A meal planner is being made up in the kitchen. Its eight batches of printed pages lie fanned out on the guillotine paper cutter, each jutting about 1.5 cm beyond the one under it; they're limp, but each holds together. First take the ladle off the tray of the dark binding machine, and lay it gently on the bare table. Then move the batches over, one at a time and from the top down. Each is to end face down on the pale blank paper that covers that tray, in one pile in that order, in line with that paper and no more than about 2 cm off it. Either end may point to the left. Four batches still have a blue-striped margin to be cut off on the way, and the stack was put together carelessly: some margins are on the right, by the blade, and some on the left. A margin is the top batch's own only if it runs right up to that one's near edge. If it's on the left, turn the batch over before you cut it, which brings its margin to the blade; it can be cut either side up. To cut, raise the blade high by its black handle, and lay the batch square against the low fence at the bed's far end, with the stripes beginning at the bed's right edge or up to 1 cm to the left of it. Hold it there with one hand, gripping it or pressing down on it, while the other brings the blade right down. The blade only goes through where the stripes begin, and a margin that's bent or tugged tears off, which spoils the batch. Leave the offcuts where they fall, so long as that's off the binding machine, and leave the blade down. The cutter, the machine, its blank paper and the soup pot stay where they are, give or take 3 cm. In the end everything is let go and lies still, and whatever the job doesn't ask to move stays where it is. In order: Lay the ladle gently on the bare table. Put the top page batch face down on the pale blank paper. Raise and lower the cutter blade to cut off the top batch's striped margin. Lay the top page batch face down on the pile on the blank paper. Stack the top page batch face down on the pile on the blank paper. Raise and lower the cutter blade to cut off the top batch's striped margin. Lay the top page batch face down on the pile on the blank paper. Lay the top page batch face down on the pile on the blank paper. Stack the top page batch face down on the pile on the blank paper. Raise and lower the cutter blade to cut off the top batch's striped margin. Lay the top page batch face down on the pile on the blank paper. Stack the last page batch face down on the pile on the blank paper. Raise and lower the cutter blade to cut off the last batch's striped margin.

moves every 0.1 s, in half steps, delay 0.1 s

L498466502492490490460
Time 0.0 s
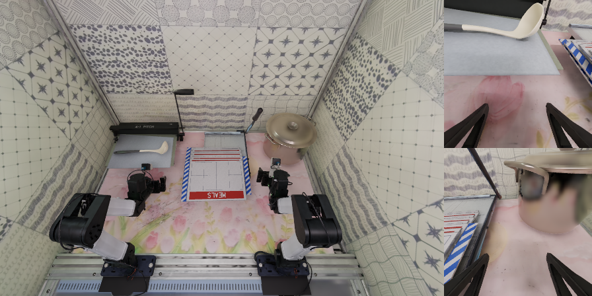C550 R564701383504539592600503494093 L419711376506553585600493498093

L495432503486480481460
L494400511483472474465
L490394516480466469485
L485434505468462469492
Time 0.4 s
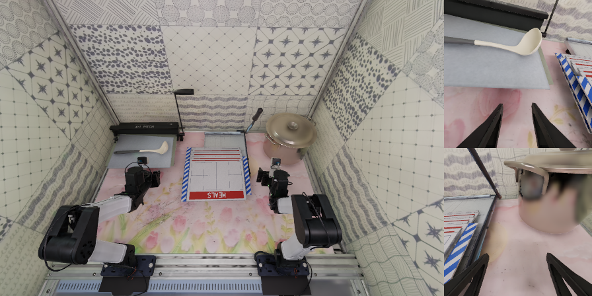C550 R564701383504539592600503494093 L418695380503553585598483507039

L483468494460462467500
L479486492462460467500
L478490497466458468500
L471496510468456469500
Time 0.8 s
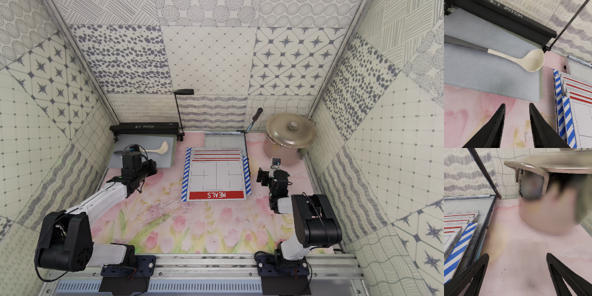C550 R564701383504539592600503494093 L417688382499565576592471526039

L467498520470456469500
L458494526472454470500
L453492529474454470500
L454492533476454470500
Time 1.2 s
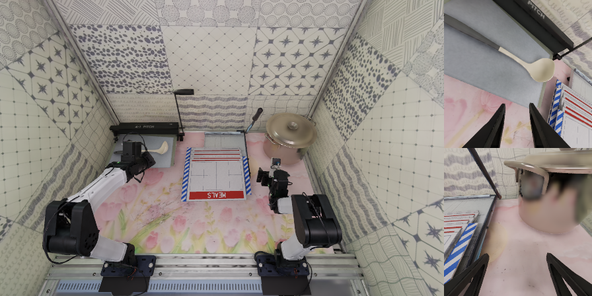C550 R564701383504539592600503494093 L412687388494575566579463549039

L456494534476454470500
L459498532476454470500
L459500530476454470500
L462502527476454470500
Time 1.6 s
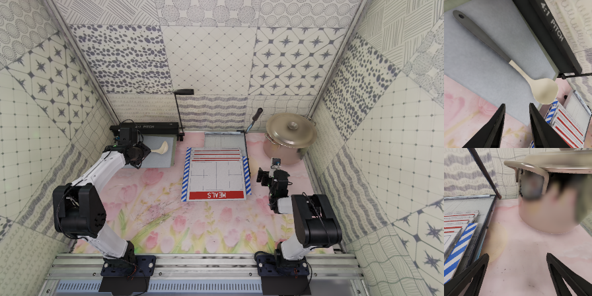C550 R564701383504539592600503494093 L405685396491582557561459568039

L464504525475452472500
L467508520475452472500
L470512516475452472500
L471518510475452474500
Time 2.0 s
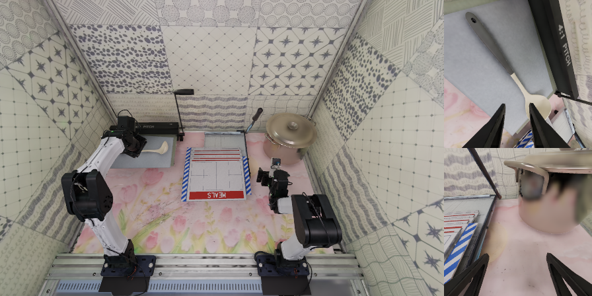C550 R564701383504539592600503494093 L399684404489587548539460583039

L472522508475450474500
L474526505474452476500
L478528499476456479500
L481528494477462481500
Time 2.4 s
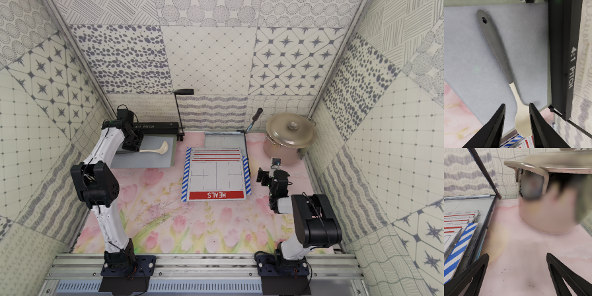C550 R564701383504539592600503494093 L395686409489592538516464592039

L489522485482474486500
L491520486484478488500
L492518488486478491500
L490518498488478491500
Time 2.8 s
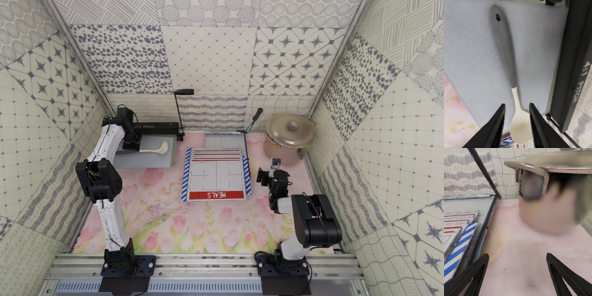C550 R564701383504539592600503494093 L394687409490594532504468595039

L488522498486478489500
L485524495484476488500
L488520491488482491500
L493518484487488493500
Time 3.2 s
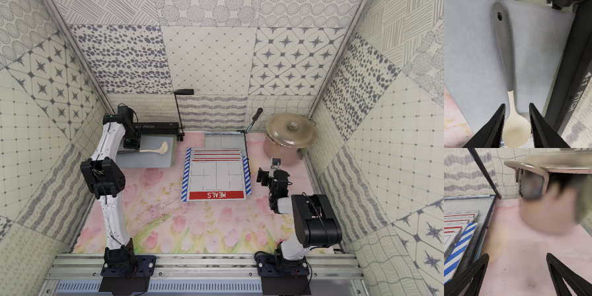C550 R564701383504539592600503494093 L392689412491595529494470595039

L498514481489492496500
L499512485490494498500
L498510489492496498500
L498510491494496499500
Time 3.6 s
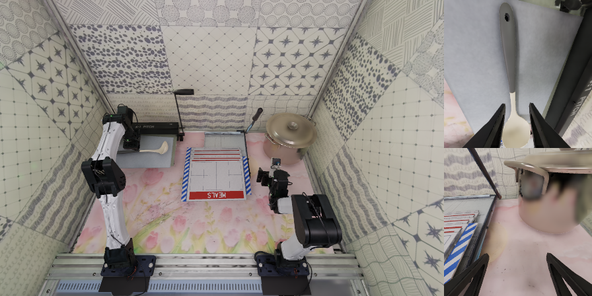C550 R564701383504539592600503494093 L392690410491596527491473596039

L498510491494498499500
L497506493
L497504495
hold
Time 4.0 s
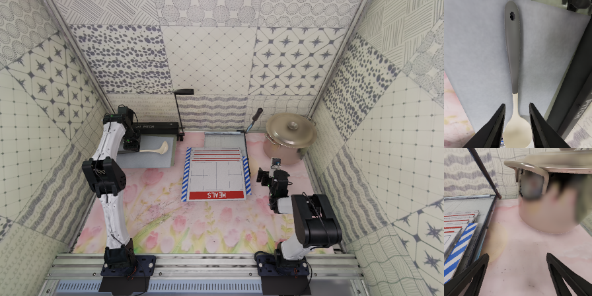C550 R564701383504539592600503494093 L392691409492597524491475596039

hold
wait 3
L493510505502498500500
L486522507
L486534509
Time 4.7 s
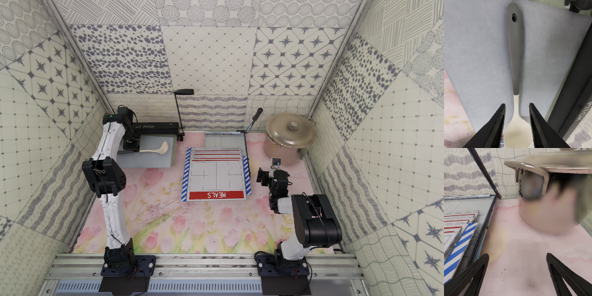C550 R564701383504539592600503494093 L391692409491597524490475596039

L488540508
L496534509
L500528510502500500489
L500524510502500500489
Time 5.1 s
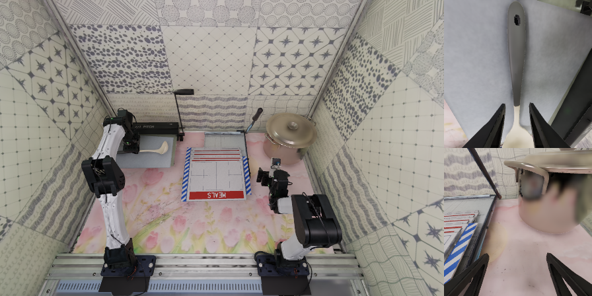C550 R564701383504539592600503494093 L390696410491597524489475596034

L500528508500500500493
L501526504
L502530502
L502534502
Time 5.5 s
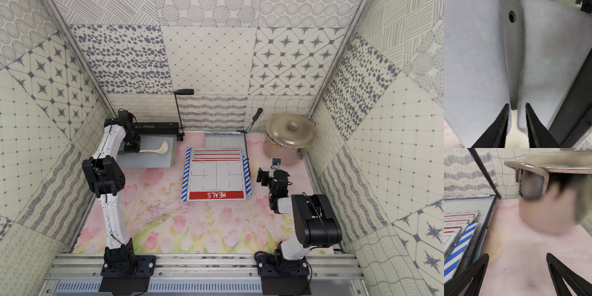C550 R564701383504539592600503494093 L390698411491596525489474596027

L502530502
L502524502
L502518500
L502516498
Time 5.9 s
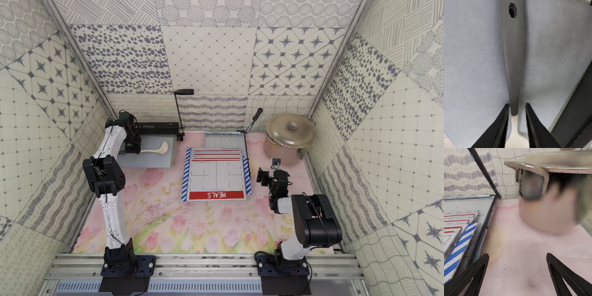C550 R564701383504539592600503494093 L390700412491596525489474596027

L502516498
L502516498
L502512498
L502510498
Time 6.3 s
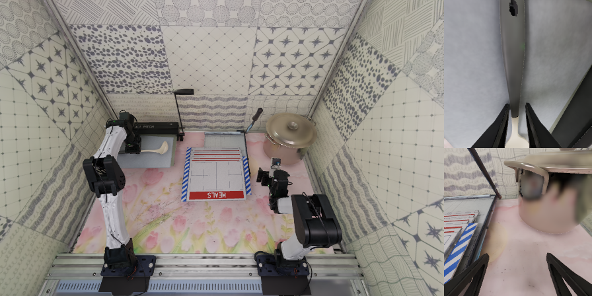C550 R564701383504539592600503494093 L390700411491597525489475596027

L502510498
L502510498500500500472
L502510498498500500472
L502506502500500500488
L502506500500500500488
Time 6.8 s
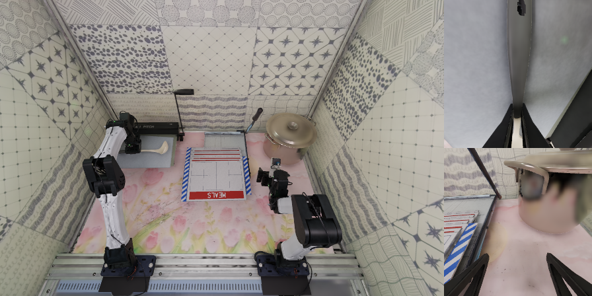C550 R564701383504539592600503494093 L390701411491597524489475596012

L502506500500500500488
L502492498
L500478498
L501452488
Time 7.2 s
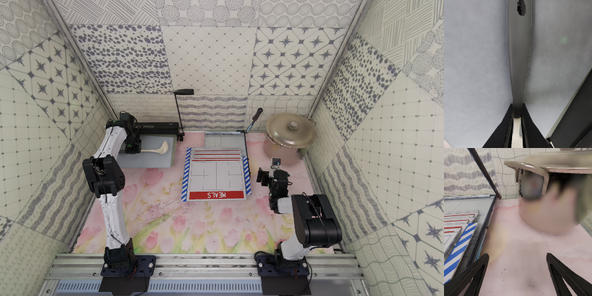C550 R564701383504539592600503494093 L390701411491597525489475596012

L501424478
L500424449500502500490
L500434424
L499442426504504501490
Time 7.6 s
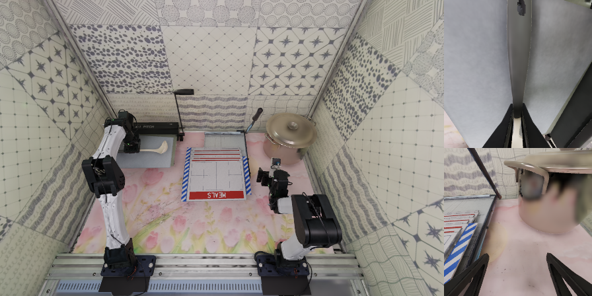C550 R564701383504539592600503494093 L390699405492598519488480597012

L496430434512508501490
L493428445520514502490
L495438438518516502490
L496440434518520502490
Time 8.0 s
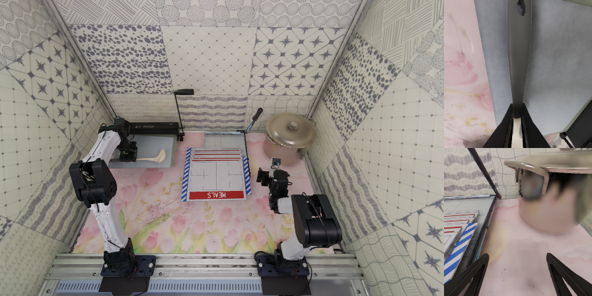C550 R564701383504539592600503494093 L390697391493598516491483598012

L497442434518522502490
L499446428518526502490
L500448453516522501490
L499456455516526501490
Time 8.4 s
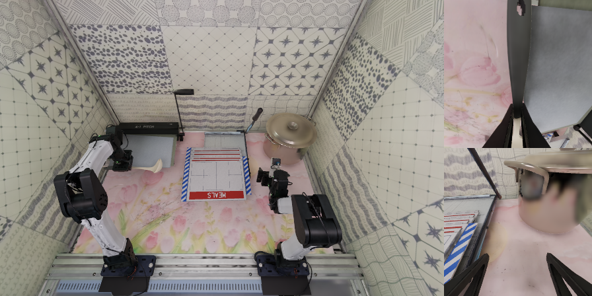C550 R564701383504539592600503494093 L389695377495598518498481598013

L500468449515530499490
L501478425513534499490
L501470445513528499490
L504474454515530499490
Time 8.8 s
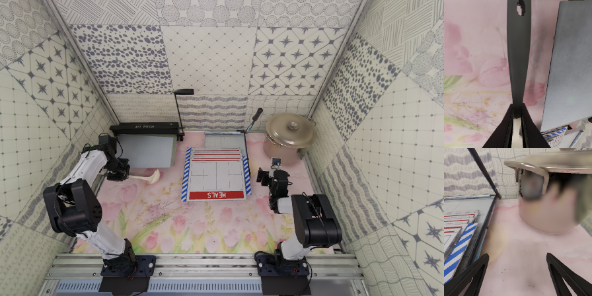C550 R564701383504539592600503494093 L389697366499598519508481598013

L504486454515534497490
L506502434511538494490
L504492452511532496490
L504492460515530499490
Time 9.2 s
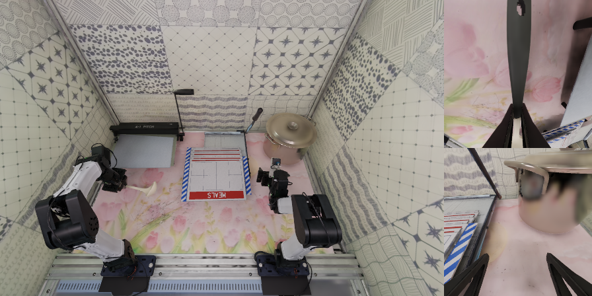C550 R564701383504539592600503494093 L389701355505598518519481596013

L506502460515530499490
L504516442511528496490
L502504460513524499490
L502508470514518501490
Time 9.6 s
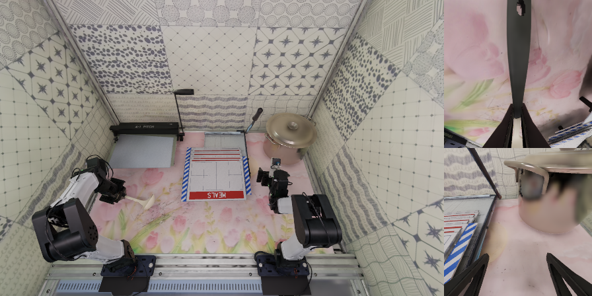C550 R564701383504539592600503494093 L389707345510598517528481594013

L501514476516514503490
L500522469514510503490
L498512481514508503490
L496506497516508503490
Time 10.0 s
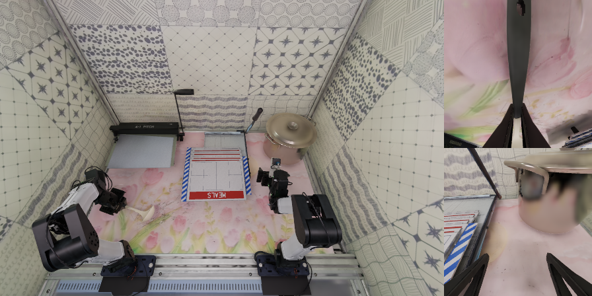C550 R564701383504539592600503494093 L390714337511598516530481593013

L494502507518508504490
L496504507516506503490
L496500509514506503490
L496496511514506503490
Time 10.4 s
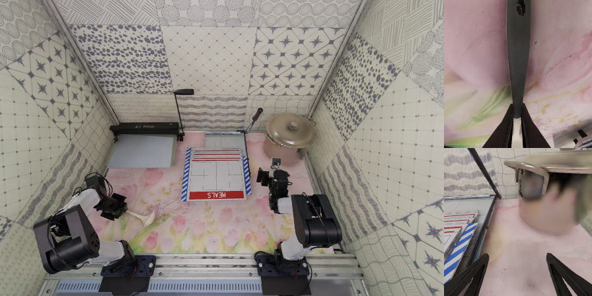C550 R564701383504539592600503494093 L390719335511598518531480593013

L495490513514506503490
L496492511512504502490
L500496510510504502490
L501500506508504500490
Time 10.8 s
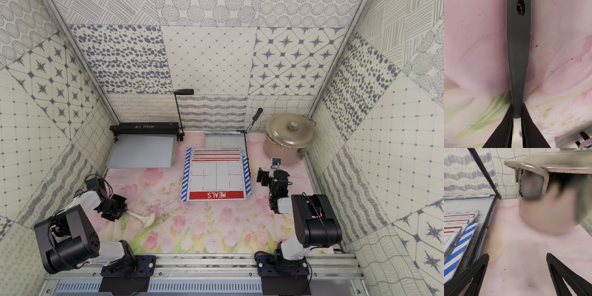C550 R564701383504539592600503494093 L389720336509597521532477592013

L503502505506504499490
L504500503
L504500501
hold
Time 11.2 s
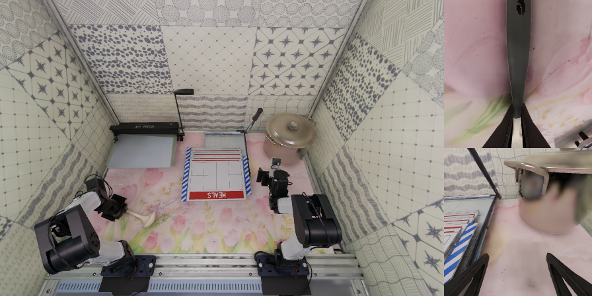C550 R564701383504539592600503494093 L389720337510597523532475591013

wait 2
L504500499
L504500499
L504500499
R500470500501500515460 L504498499502504500519
R500442500502498529460 L504498499500504500519
R500412502501498543464 L502496498500504500515
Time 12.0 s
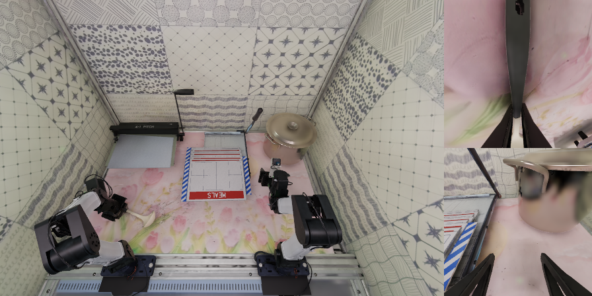C550 R564700382503541591600507494053 L389719339511596526532472590029

R496394507503498552485 L501498488
R489404504496496556492 L501480484494502501500
R484422497490494559500 L500460480494502501500
R485430493485492560500 L508422491506500499516
